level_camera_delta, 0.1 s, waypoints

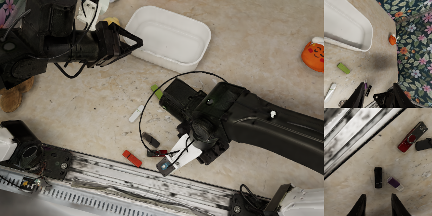R 86 657 186, -2 100 3, -62 -3 79, 36. L -65 505 367, 79 49 36, 57 -80 -18, 42. Camera 733, 0 92 40, 100 0 0

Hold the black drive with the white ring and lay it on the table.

R504501495497498498499 L500500499499500500499
